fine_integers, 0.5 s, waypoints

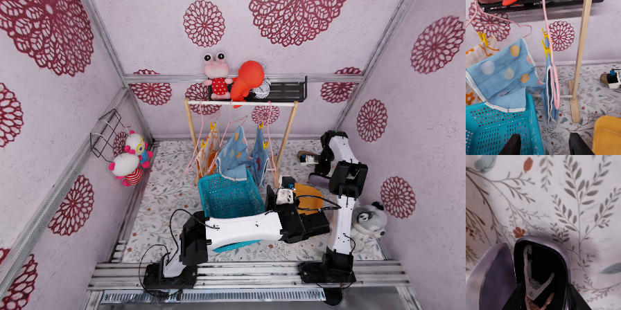R 444 -394 49, -16 2 -99, 90 -41 -15, 38. L 221 -91 292, 96 7 -26, 4 -99 -10, 46. Camera -129 63 896, 64 0 -76, -1 -100 0
44397,-39434,4903,-25453,-16427,1825,3773,22076,-9083,29154,-24188,389,-18398,4615

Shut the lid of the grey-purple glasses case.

45594,-41047,9515,-26649,-17396,883,3801,22076,-9077,29152,-24191,389,-18395,4554
